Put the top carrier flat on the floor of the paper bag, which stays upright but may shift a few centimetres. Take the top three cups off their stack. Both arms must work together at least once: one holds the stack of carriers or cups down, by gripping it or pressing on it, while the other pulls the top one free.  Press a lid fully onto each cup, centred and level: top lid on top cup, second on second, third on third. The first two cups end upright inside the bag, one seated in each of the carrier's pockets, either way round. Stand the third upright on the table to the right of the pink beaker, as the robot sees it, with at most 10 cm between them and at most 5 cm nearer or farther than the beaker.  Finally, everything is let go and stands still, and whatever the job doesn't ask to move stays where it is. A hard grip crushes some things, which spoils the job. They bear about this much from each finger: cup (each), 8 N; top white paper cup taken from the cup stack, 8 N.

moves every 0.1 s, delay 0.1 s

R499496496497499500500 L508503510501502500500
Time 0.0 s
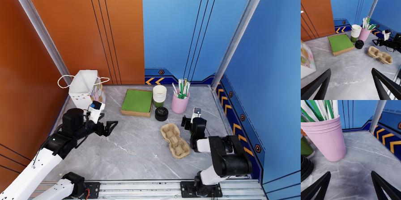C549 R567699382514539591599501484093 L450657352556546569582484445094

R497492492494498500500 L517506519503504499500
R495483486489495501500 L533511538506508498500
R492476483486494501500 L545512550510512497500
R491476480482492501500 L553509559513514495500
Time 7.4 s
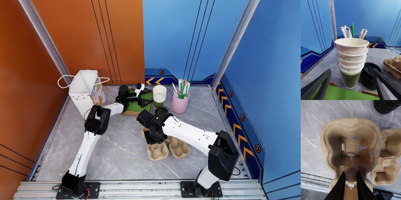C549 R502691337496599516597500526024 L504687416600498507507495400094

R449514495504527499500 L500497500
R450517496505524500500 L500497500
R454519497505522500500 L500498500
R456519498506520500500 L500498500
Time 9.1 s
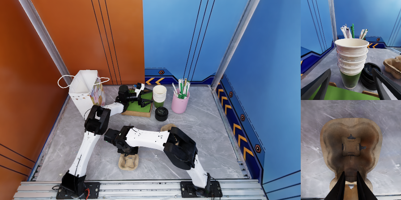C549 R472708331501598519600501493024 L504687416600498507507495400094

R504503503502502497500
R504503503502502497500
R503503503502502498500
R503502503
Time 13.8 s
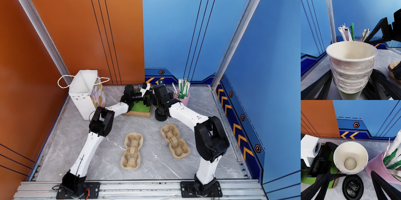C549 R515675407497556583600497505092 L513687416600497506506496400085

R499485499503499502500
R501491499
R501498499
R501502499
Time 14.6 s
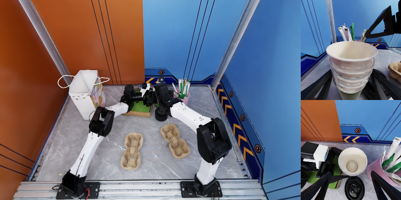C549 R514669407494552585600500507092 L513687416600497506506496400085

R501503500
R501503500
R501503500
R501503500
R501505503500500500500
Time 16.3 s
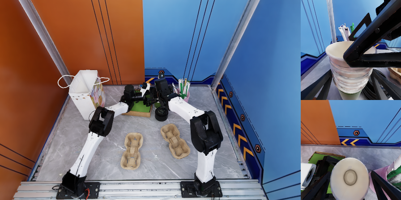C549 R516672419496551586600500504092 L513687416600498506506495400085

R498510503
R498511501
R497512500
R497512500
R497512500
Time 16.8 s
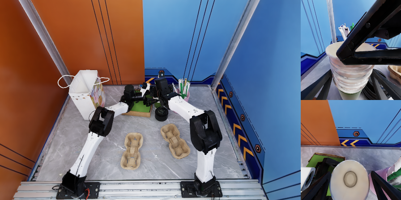C549 R516672420496551586600500504092 L513687416600498506506495400085

R498510500498499499495
R498508500499499499495
R499504500499500500495
R499502499
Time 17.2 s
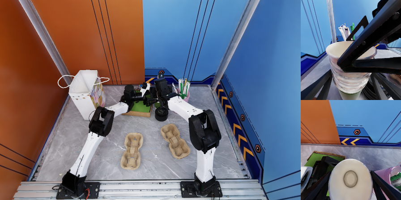C549 R515674420496553585600499505088 L513687416600498506506495400085

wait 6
R501501498498500499500
R503500496497500498500
R503492495495500498500
R503484493494500497500
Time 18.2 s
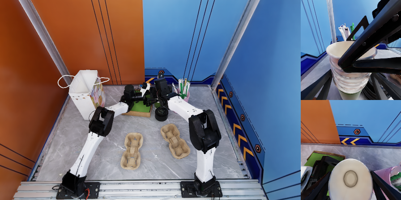C549 R515674420496554584600499505088 L513687416600498506506495400085

R503468493495500498500
R503455493496500498500
R503444495
R501437497500500500500
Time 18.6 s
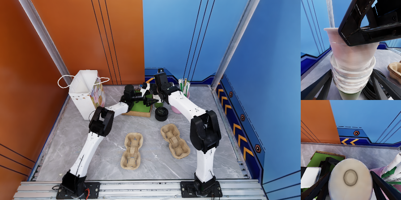C549 R515664419497557582600497506088 L513687416600498506506495400085

R500447500502500501500
R499462502503500501500
R500486501
hold
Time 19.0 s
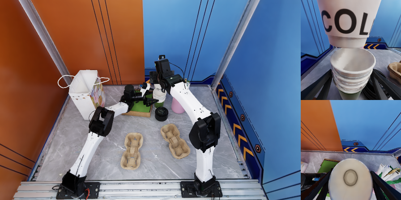C549 R515644420495552585600500506088 L513687416600498506506495400085

R501502500
hold
R500495501
R500493501
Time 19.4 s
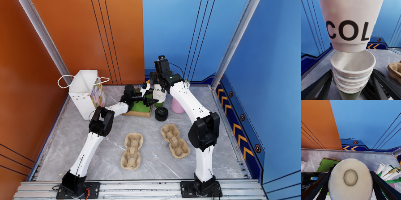C549 R515646420496554584600499506088 L513687416600498506506495400085

R500494501
R500496501
R500497501
R500497501
R500497501
R500497501
R500497501
R500497501 L500500500501500500514
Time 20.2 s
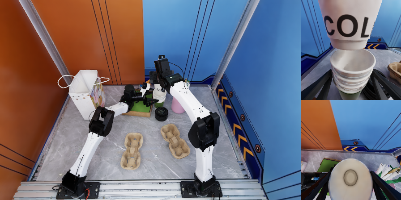C549 R515645420496554584600499506088 L513687416600498506506495400085

R500497500 L500500500500500500509
L500500500500500500506
hold
hold
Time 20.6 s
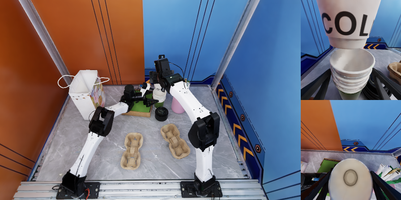C549 R515645420496553585600499506088 L513687416600498506506495400094

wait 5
L495499500
L490498500
L482498499
L474497500
L467494498500495502500
L465490494499491505500
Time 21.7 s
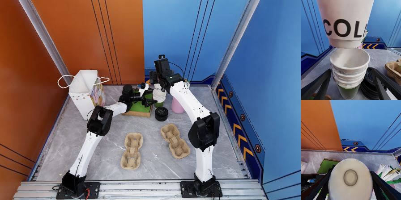C549 R515645420496553585600499506088 L509686415600498506506495400094

L467482485498483511500
L472474479499477515500
L472475475497472519500
L470481476495469522500
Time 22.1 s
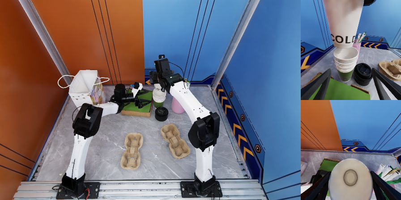C549 R515645420496553585600499506088 L498677408597508521522492403094

R494501490500498500500 L468498472490467524500
R488501480500497500500 L464512468484467525500
R478503461500494500500 L455523463479466525495
R467502446500491500500 L448527459476466525495
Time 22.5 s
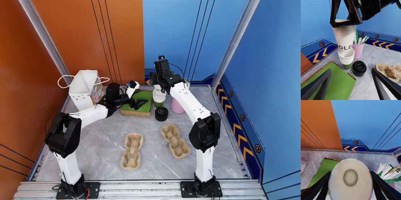C549 R514646418495554584600499507088 L489665396584526548550495414093

R463505440501489501500 L441530452473465524495
R464508443502490502500 L437531447471465523495
R470522450501491502500 L434534443469465522495
R473533456500492502500 L432536440468465522495
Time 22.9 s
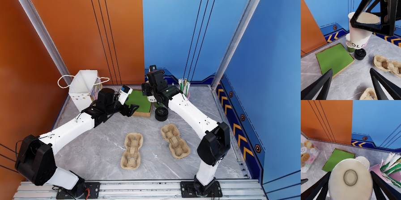C549 R502647398484553583598498521088 L474662379560549563575493434085

R476546461500493502500 L439541437466466522495
R477552464500493502500 L445544434464467522495
R477554466501493503500 L460547432463469521495
R477552468502493504500 L470543433463470520495
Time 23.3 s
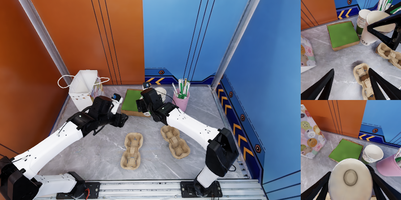C549 R494663383476556579595496531088 L460667360533574559591492459078

R481551475503495505500 L486542434464473518495
R485551482504496505500 L496544436464475517495
R491543492504499506500 L499542449469479515495
R494538499503501505500 L497535460476483513495
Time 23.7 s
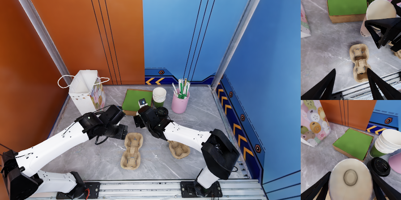C549 R489681374470556578592496538088 L461676341514592536598494479071

R495530503502501504500 L493521477485487509495
R496525502501501503500 L493512487491491507495
R498520500 L495508493494495506495
R500518498 L496508495495497506495
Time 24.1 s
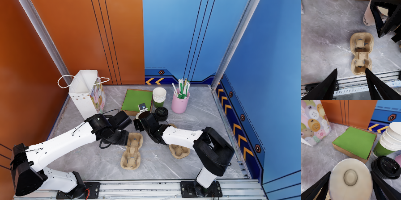C549 R488688375468552579592499538088 L461681334506597525600496491064

R501518497 L496509496495498506495
R502518496497501499500 L496509497495498506495
R502518496497501498506 L496508497496499505495
R503519496496501498506 L497504498497500504495
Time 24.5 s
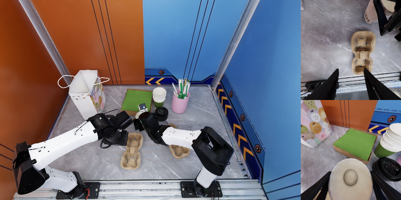C549 R487687375467550580593500538088 L460683333503597523600499493057

R502519495496501498500 L498501499499500502495
R502518495496500498500
R502512496498500498500
R501505498
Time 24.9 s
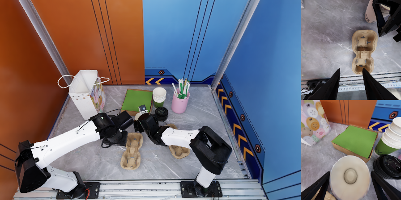C549 R488691374468552579593499537092 L460683333501598521600500493051

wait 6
R500495500
R500490500
R500481500
R500472500
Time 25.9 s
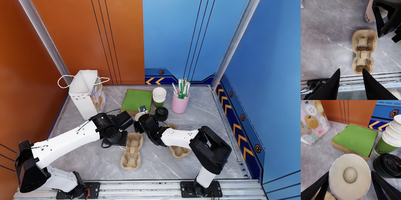C549 R488692374469553579593499537092 L460683333501598521600501493051

R499467501
R499466501
R500475501
R501484500
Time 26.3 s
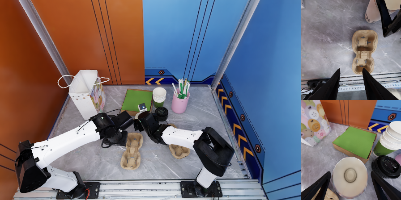C549 R488687374469553579593499537092 L460683333501598521600501493051

R500487500
R500486501
R499485501
R499484501
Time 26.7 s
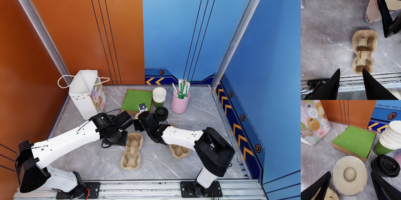C549 R488688374470554578593498537092 L460683333501598521600501493051

R499485501
R499489501
R500495500
hold
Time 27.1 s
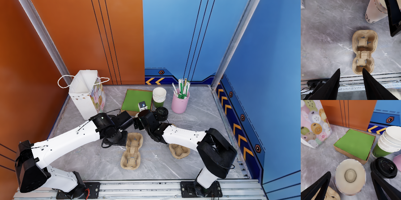C549 R488683374468552579593499537092 L460683333501598521600501493051

R501503500
hold
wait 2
R511500505498501500500 L504505499
R523499509496503499500 L509510499
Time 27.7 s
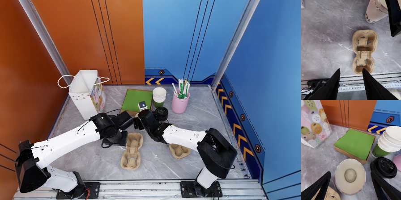C549 R488683374469552579593499537092 L460683333500598521600501493051

R544497517492505498495 L517518499500500500495
R559494523489506497495 L525524500501499499495
R562495524488505497493 L530527501501499498492
R557500521487503497500 L532527502502498497495
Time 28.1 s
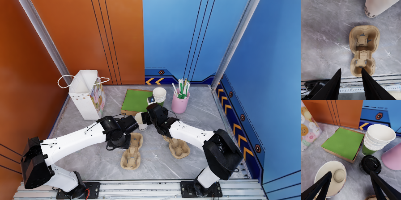C549 R503681382478558579596500528088 L464690331498598519600504491045

R543512517487500496495 L529525504502498496495
R532521515488498497500 L525524504503497496500
R515530514490497498500 L518522505503497496500
R504539514492496498500 L512522504502498497500
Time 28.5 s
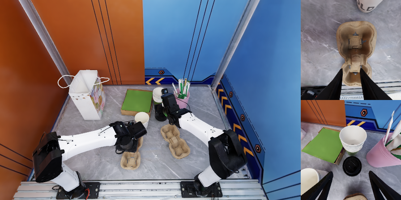C549 R520680390485564575598500520083 L472699331498598520600504491040

R496537511494496499500 L508520504502498497500
R493526510497496500500 L507519504502499497500
R495513508500497501500 L507514504502499497500
R496507506501497502500 L507510504502499497500
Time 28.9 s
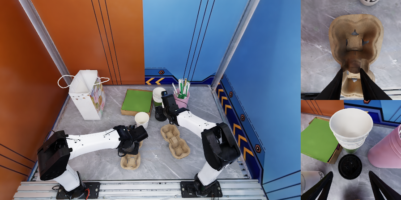C549 R521690392485570570597499522083 L472706331498598520600503492039

R497506505 L505509503
R498508503 L505508503
R498509502 L505508503
R498510502 L504508503
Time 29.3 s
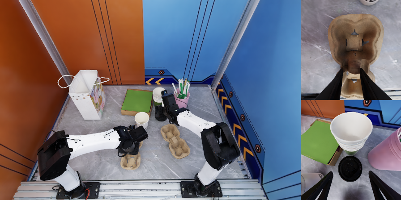C549 R520689393484568572597499523083 L473706331498598520600503492039

R499510501 L505508503501499498495
R499509499 L505508503501499498495
R500506498 L504507503501499498490
R500504498 L503500503501499498490
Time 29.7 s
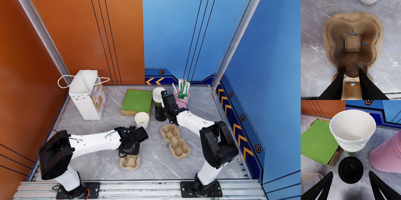C549 R520691394482568571597500524083 L474709331500598521600502492033

R500503499 L500499501500499499490
L499499500500500500490
L499499500500500500490
L499499500500500500495
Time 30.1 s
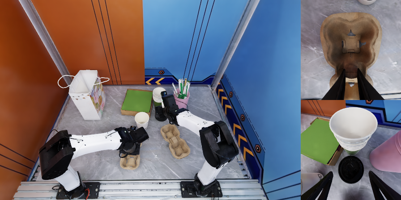C549 R520691393482569571597500524083 L474709331500598521600501492025

L499499500500500500495
L499498500500500500495
L499498500500500500505
L499497500
L499497500
L499497500
L500497500
L500492500
L500487500
L497472501
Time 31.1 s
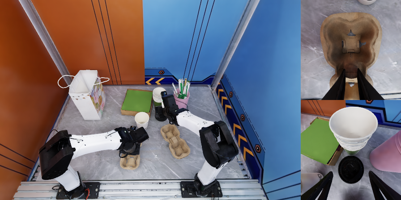C549 R520692393482569570597500524083 L474709331500598521600501492025

L494458501
L488441504
L481432505502500499500
L469431510505500500500
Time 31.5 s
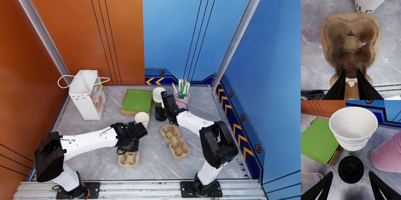C549 R520692393482569570597500524083 L473698333501597522600500494025

L460434515507500502500
L452436521509500503500
L450436526511501504500
L450436529513502504500
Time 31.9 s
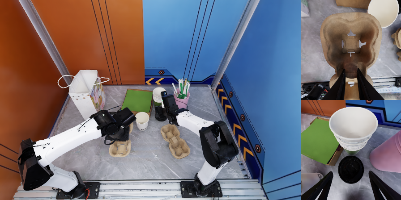C549 R520692393482569570597500524083 L461677339502596529600498499025

L451436529514503504500
L452435529514503504500
L454435529514503503500
L455435529514504503500
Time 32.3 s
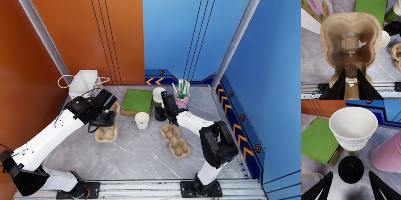C549 R520692393482569570597500524083 L446658351500591542600499503025

L456436528514504503500
L459439530513505503500
L463443532512506503500
L467454539511506503500
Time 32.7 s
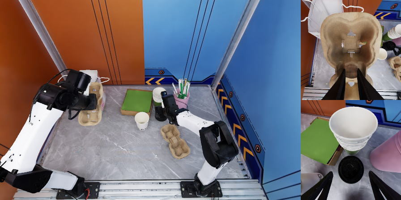C549 R520692393482569570597500524083 L428636361497582557600499508025

L470460544511507502500
L474470553511508501500
L477475561512508501500
L481482570514508501500
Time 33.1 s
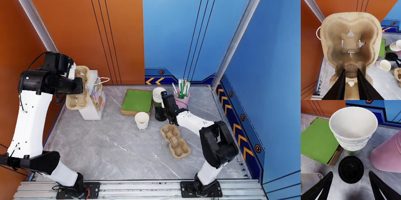C549 R520692393482569570597500524083 L415625375494576564599500510025

L483485578516508500500
L484486581518508500500
L484483582519507500500
L489482566518507501500
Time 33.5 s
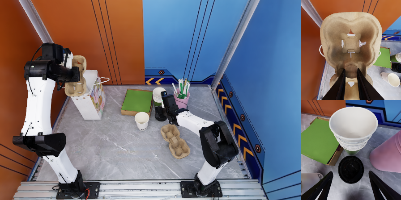C549 R520692393482569570597500524083 L405626397494571570600499509025

L495481551516507501500
L501482528512506501500
L504479517511505501500
L505483510508505500500
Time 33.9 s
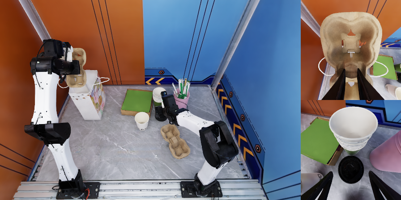C549 R520692393482569570597500524083 L402625410495565576600499507025

L505485509507504500500
L504486508507504500500
L504493507505504500500
L503495507504503500500
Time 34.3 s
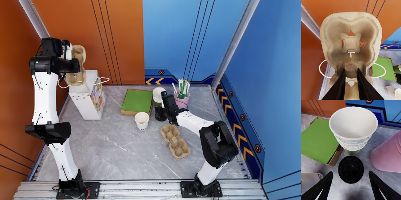C549 R520692393482569570597500524083 L402623411496562578600499506025

L502492504504502501500
L502488501504501501500
L501490500503501501500
L500496500
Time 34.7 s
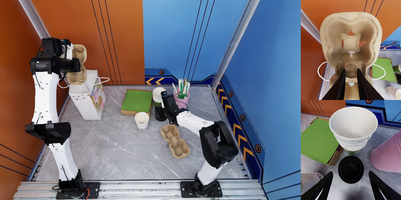C549 R520692393482569570597500524083 L403621412498559580600499503025

L500507502
L500510502
L500509502
L500507501
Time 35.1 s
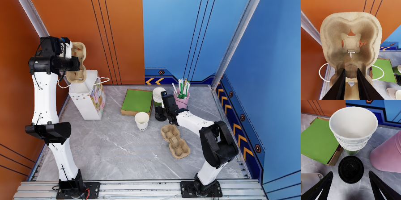C549 R520692393482569570597500524083 L403620413498558581600500503025

L500504499
L500500498
L500497497
L500496498
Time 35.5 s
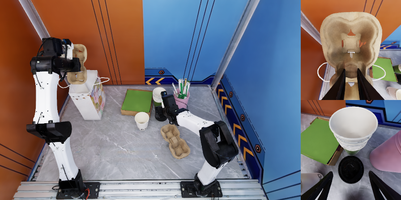C549 R520692393482569570597500524083 L403622413498561580600499503025

L500496498
R500504503 L498509496496501500500
R499509506 L496522495491502500500
R498516510501500500500 L494537497486501500500
R497519514503501501500 L494548500483500500500
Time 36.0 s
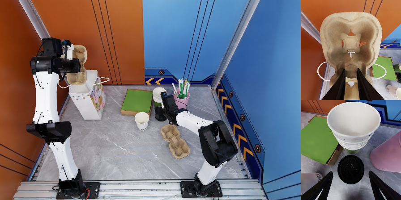C549 R520694394483570569597500524083 L402624412499563578600500502025

R498516513504501501500 L497556507482500500500
R499514510504500501500 L498560512482500500500
R500507508504500501500 L498559512485500500500
R500503507504500502500 L499556511487500500500
